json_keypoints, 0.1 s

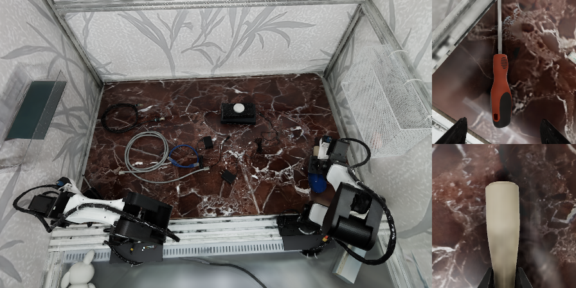R 233 -400 19, 46 -15 -87, -25 -97 4, 19. L 102 459 85, 43 16 -89, 61 -78 15, 64. Camera -144 20 939, 47 -1 -88, -4 -100 -1
{"right": {"points": [177.5, -381.9, 124.2, 237.8, -381.4, 18.6, 227.8, -419.4, 20.1]}, "left": {"points": [50.3, 439.7, 192.0, 127.4, 426.5, 91.7, 76.0, 492.2, 79.1]}}

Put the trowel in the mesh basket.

{"right": {"points": [182.7, -382.4, 122.4, 247.0, -387.2, 20.8, 242.4, -406.7, 20.8]}, "left": {"points": [50.2, 439.8, 192.0, 126.9, 427.1, 91.6, 76.3, 491.9, 79.2]}}
